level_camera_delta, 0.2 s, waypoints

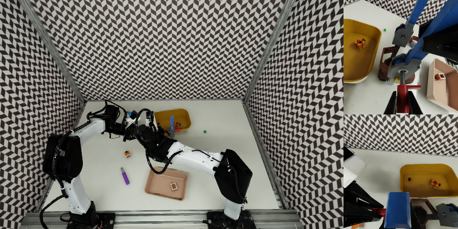R -101 675 473, -14 44 89, 99 0 15, 12. L -157 739 475, 91 41 0, 15 -35 -93, 14. Camera 892, -1 77 63, 100 1 0

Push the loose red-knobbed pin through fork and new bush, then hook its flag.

R501499502500500501488 L500500500500500500486
